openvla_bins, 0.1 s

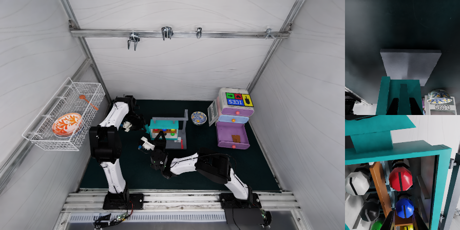R -65 111 808, 7 -77 63, 12 -62 -77, 23. L -174 91 863, 41 60 69, 0 -75 66, 10. Camera 865, 1 -64 -76

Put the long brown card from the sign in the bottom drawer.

128 128 128 128 129 127 68 128 128 128 128 128 128 0
